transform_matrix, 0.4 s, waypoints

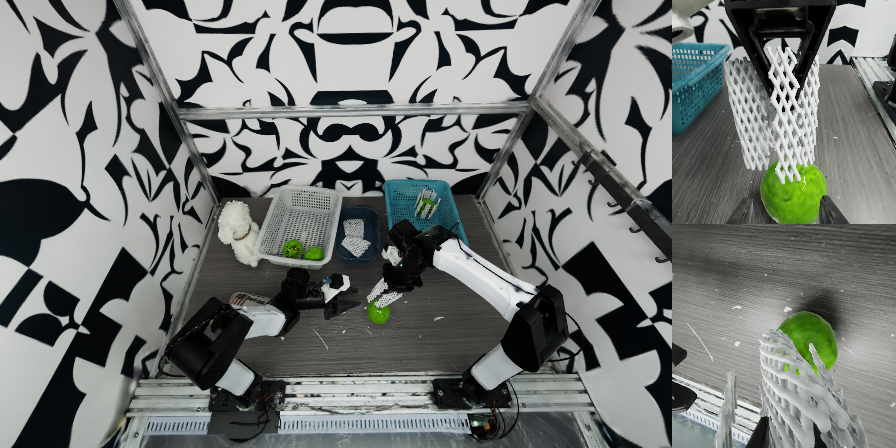R 237 -88 154, -6 33 -94, 13 -93 -34, 21. L 224 8 137, 12 -97 -19, -99 -12 1, 34. Camera -127 63 907, 63 0 -78, -1 -100 0
right matrix: 0.990 0.129 -0.060 0.237 0.142 -0.933 0.330 -0.088 -0.013 -0.335 -0.942 0.154; gripper: 0.021
left matrix: 0.030 -0.992 0.120 0.224 -0.189 -0.124 -0.974 0.008 0.982 0.006 -0.191 0.137; gripper: 0.034

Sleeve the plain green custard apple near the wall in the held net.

right matrix: 0.990 0.129 -0.059 0.237 0.141 -0.933 0.330 -0.088 -0.013 -0.335 -0.942 0.154
left matrix: 0.035 -0.991 0.128 0.228 -0.191 -0.132 -0.973 -0.017 0.981 0.009 -0.194 0.130
